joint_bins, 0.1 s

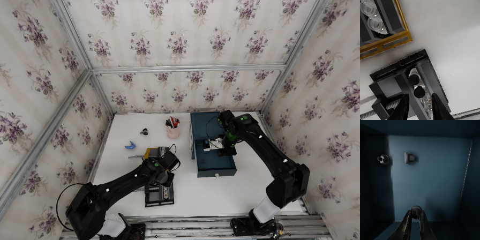R joints 19 97 95 -84 -10 -71, 279 -170 201, 2 21 -98, 100 2 2, 11. L joints -46 84 56 -49 -6 -23, 210 108 85, 23 -7 -97, -38 -93 -2, 30. Camera -114 34 904, 66 -2 -75, -5 -100 -2

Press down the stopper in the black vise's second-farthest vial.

127 124 134 124 113 140 0 128 129 128 129 128 128 0
